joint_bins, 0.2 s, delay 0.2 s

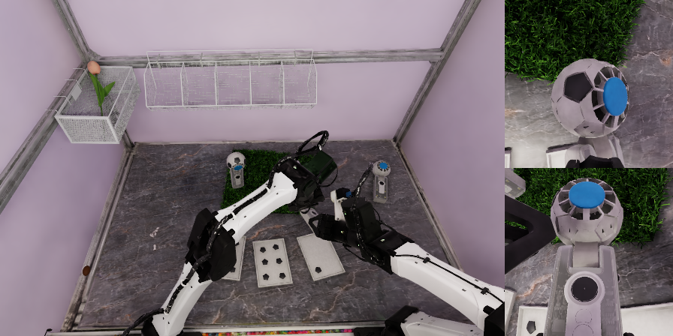R joints 28 67 35 -10 -6 36, 292 -133 119, 61 44 -66, 8 -86 -50, 47. L joints -52 132 130 -66 -9 -63, 357 -97 141, 35 -20 -91, 18 -95 27, 18. Camera -120 67 878, 64 -1 -77, -2 -100 -1

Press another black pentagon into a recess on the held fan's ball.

128 128 128 128 128 128 4 128 129 130 127 128 128 32
